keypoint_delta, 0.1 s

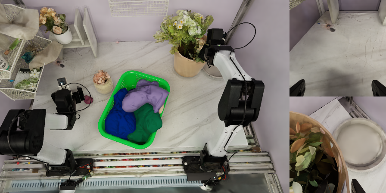R 328 699 604, 27 77 58, 86 8 -51, 34. L -394 782 455, -34 39 85, 94 12 32, 91. Camera 859, 0 88 47, 100 0 0

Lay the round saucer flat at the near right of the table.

R498465486495493507502497502
